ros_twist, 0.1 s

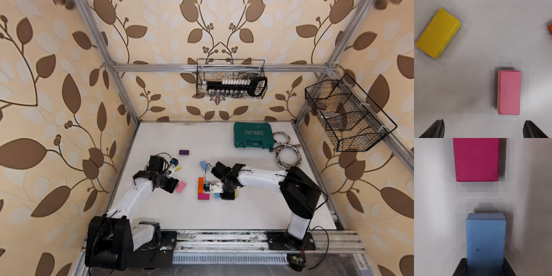R 203 -17 25, 0 16 -99, 100 -4 0, 28. L 250 255 75, 36 -20 -91, -48 -88 0, 73. Camera -127 59 889, 63 1 -77, 1 -100 -1

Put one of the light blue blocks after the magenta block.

right_twist: {linear: {x: 0.003, y: 0.018, z: -0.019}, angular: {x: 0.00, y: 0.00, z: 0.00}}
right_gripper: {position: 0.000}
left_twist: {linear: {x: 0.000, y: 0.000, z: 0.000}, angular: {x: 0.00, y: 0.00, z: 0.00}}
left_gripper: {position: 0.072}
